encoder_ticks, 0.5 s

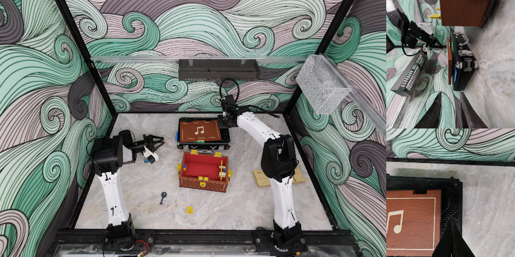R joints 22 128 113 -43 10 16, 535 -126 133, 57 2 -82, 4 -100 0, 0. L joints 10 131 60 52 79 108, 451 213 84, 34 -94 -5, -2 5 -100, 33. Camera -139 40 871, 65 1 -76, 0 -100 0
2294,3506,3338,1560,2167,2232,0,2157,3538,2731,2641,2952,3277,33

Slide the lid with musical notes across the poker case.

2296,3529,3290,1618,2166,2235,0,2157,3538,2731,2641,2952,3277,33
